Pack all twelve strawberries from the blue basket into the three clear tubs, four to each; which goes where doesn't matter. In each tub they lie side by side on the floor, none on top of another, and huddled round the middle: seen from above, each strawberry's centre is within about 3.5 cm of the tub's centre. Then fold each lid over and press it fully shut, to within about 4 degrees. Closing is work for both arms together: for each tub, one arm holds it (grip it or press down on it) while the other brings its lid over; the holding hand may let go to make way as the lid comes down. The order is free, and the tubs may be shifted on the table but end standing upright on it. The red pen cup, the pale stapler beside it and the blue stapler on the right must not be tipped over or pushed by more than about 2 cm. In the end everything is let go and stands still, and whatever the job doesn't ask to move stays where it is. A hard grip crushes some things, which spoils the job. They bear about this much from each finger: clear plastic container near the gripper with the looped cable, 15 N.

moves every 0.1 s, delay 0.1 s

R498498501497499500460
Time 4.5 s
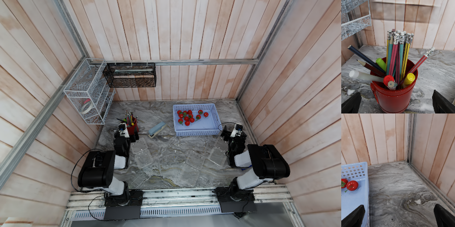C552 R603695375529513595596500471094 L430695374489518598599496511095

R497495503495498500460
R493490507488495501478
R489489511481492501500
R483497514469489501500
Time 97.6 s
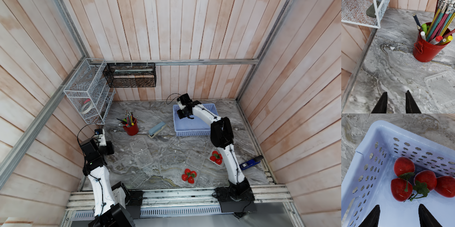C552 R521712416481587545590497544053 L408686343484560579598499521026

R496496505501498503500
R496497504501498503500
R496497504500498503500
R496497503500498503500
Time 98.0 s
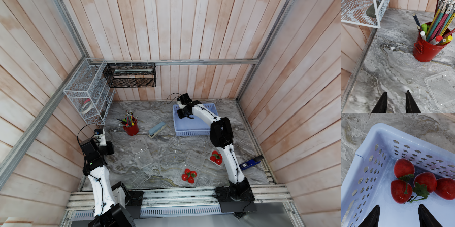C552 R521712417480587545589497545053 L408686343484560579598499521026

R497497504501499503500
R498498502
R499499502
hold
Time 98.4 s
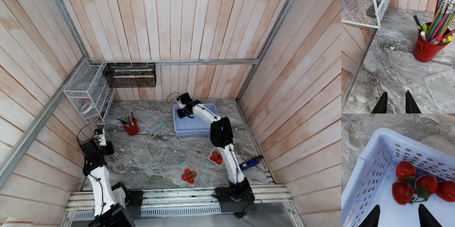C552 R520711417478587544589499545053 L408686343484560579598499521026

hold
hold
hold
hold
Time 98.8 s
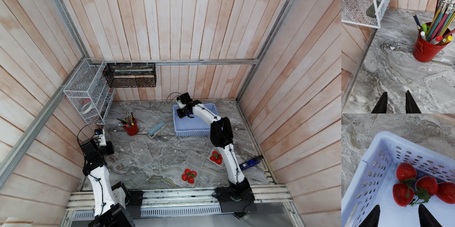C552 R520711418477586545589500546053 L408686343484560579598499521026

hold
R501501499
R501501498
hold
hold
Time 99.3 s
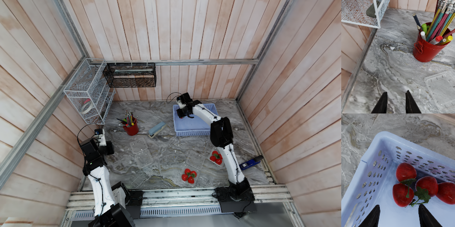C552 R520711418477586545589500546053 L408686343484560579598499521026

R500498500
R499497500
R499497500
R498504502
R498511504500500500500
R496522507
R495534510498500499500
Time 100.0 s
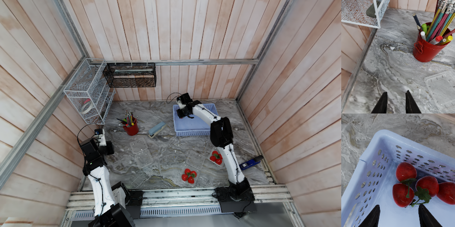C552 R520712418477586545589500546053 L408686343484560579598499521026

R496535509
R496528508
R497512505
R497500507
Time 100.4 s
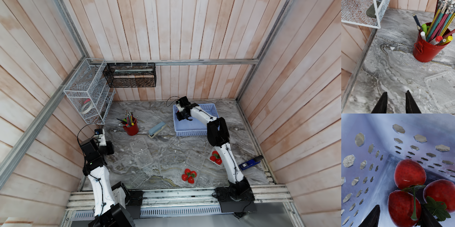C552 R519723419479588542589500546053 L408686343484559579598499521026

R497496507
R497497506
R498499505502500501495
R498500504501500501495
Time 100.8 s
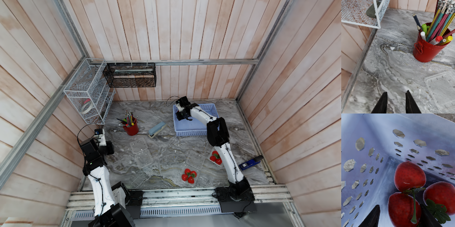C552 R519722420478588543589500546052 L408686343484559579598499521026

R499501503501500500493
R499502502500500500493
R500502501500500500493
R500503499499500500493
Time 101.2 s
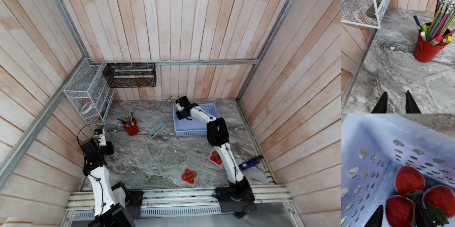C552 R518722421478587544589500546043 L408686343484559579598499521026

R501502499499500500493
R501501499500500500493
R501501499500500500493
R501501499500500500493
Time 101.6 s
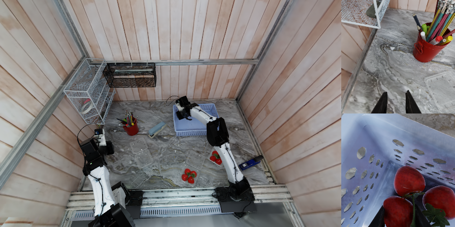C552 R518722421478587544589500546036 L408686343484559579598499521026

R501501498499500499493
R501501498499500499495
R501502498499500499495
R501495497499500500507
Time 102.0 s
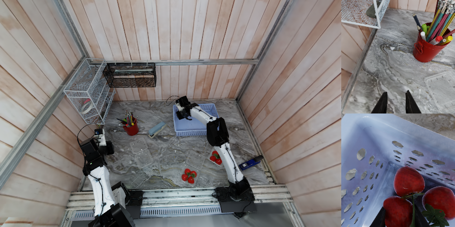C552 R518722421478587544589500546034 L408686343484559579598499521026

R502488496
R503469492
R505449489
R504420484501499500500
